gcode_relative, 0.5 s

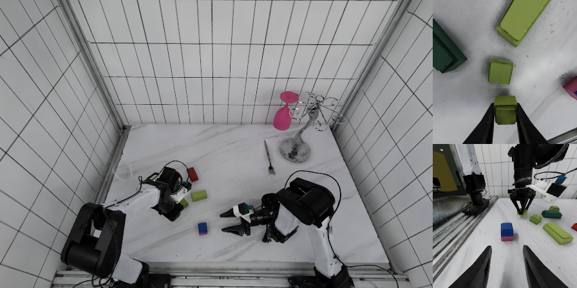R 200 22 59, -12 99 -10, 99 12 -1, 50. L 246 220 34, 11 -10 -99, -59 -81 1, 31. Camera -119 47 893, 64 1 -76, 1 -100 0

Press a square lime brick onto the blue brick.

T1 G91 G1 X0.0 Y0.0 Z0.0 A0.0 B0.0 C0.0 S49.7
T2 G91 G1 X-4.5 Y-39.2 Z58.0 A-0.1 B0.0 C19.5 S0.0
